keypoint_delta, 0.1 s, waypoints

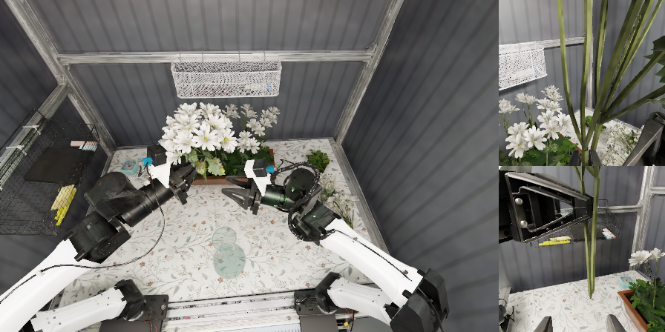R -45 501 339, -97 -6 21, 21 1 98, 35. L -117 434 355, 70 -5 71, 71 0 -71, 4. Camera 880, 1 78 63, 100 -2 0

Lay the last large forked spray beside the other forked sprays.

R490500506500500493500500503 L500500500497500503503500497
